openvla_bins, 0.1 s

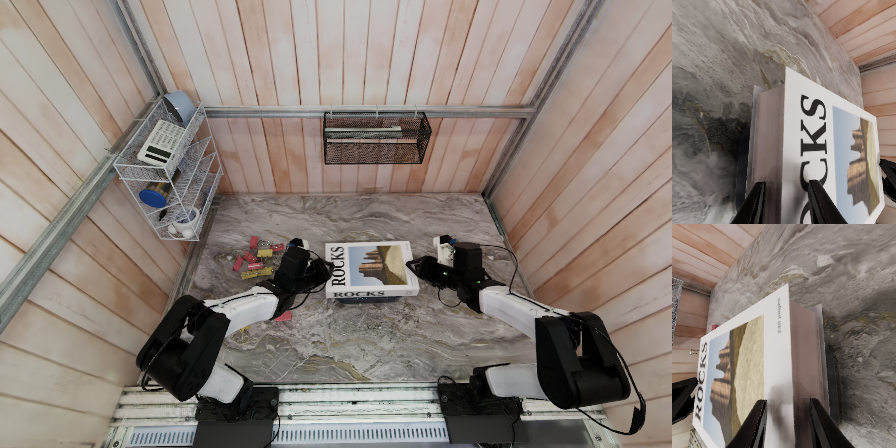R 234 129 890, -58 -11 81, 69 45 56, 29. L -27 135 886, 54 -14 83, 69 -49 -53, 29. Camera 883, 0 -63 -78

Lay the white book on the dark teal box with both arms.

128 128 129 128 128 128 83 128 128 129 128 128 128 83
